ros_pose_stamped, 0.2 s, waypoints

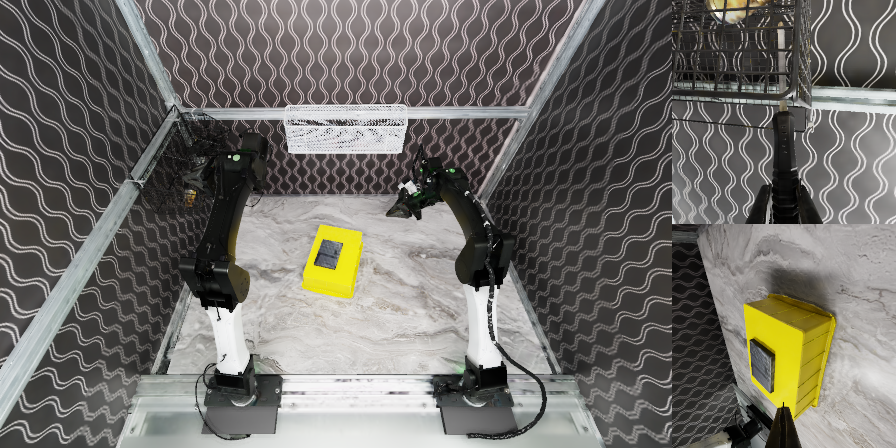R 487 -117 189, 10 73 -68, -12 -67 -73, 0. L 414 426 416, 17 98 -13, -99 17 -3, 16. Camera -122 57 889, 63 0 -78, 0 -100 0
right_pose: {position: {x: 0.4874, y: -0.1174, z: 0.1890}, orientation: {x: -0.914, y: 0.074, z: -0.022, w: 0.399}}
right_gripper: {position: 0.0000}
left_pose: {position: {x: 0.4137, y: 0.4262, z: 0.4163}, orientation: {x: -0.492, y: 0.567, z: 0.418, w: 0.512}}
left_gripper: {position: 0.0160}

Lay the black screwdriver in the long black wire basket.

right_pose: {position: {x: 0.4873, y: -0.1173, z: 0.1891}, orientation: {x: -0.914, y: 0.074, z: -0.023, w: 0.399}}
right_gripper: {position: 0.0002}
left_pose: {position: {x: 0.4191, y: 0.4234, z: 0.3992}, orientation: {x: -0.475, y: 0.589, z: 0.437, w: 0.486}}
left_gripper: {position: 0.0000}
